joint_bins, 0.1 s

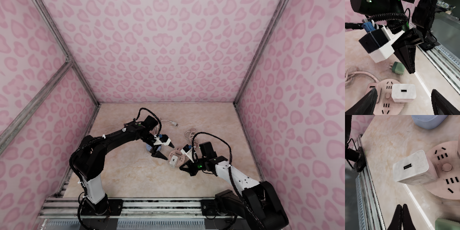R joints 19 68 26 -19 -49 -8, 177 -109 82, 5 81 -58, 68 -45 -58, 0. L joints -35 108 78 -43 64 69, 235 -38 155, -40 -81 -43, -90 43 4, 76. Camera -114 -64 891, 64 1 -77, 0 -100 -1

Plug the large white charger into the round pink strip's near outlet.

done
